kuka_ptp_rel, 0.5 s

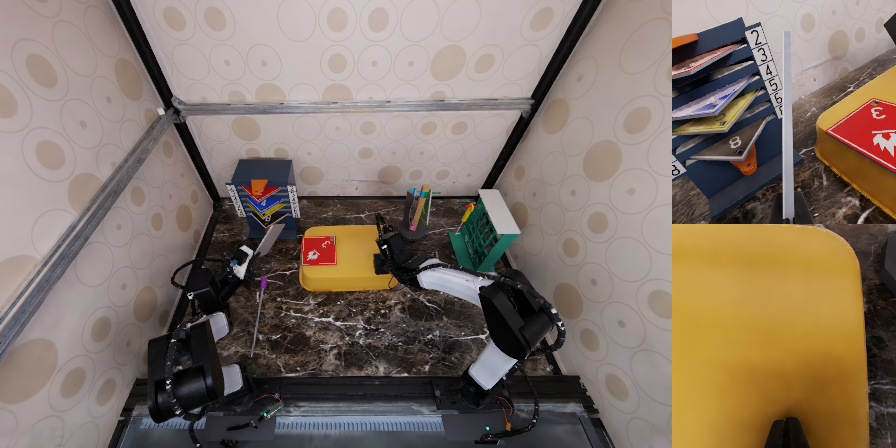R joints 34 98 57 -10 18 21, 384 -105 84, 67 9 -74, 12 -99 -2, 0. L joints 20 76 17 51 48 23, 343 299 172, 88 -47 -9, -48 -83 -29, 5. Camera -123 54 879, 64 0 -77, -1 -100 -1

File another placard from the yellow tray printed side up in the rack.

R: PTP_REL {A1 -0.20, A2 -0.07, A3 -0.09, A4 0.09, A5 -0.19, A6 -0.25}
L: PTP_REL {A1 -1.11, A2 5.44, A3 -7.24, A4 16.23, A5 -8.85, A6 39.72}
L: GRIP(0.0)
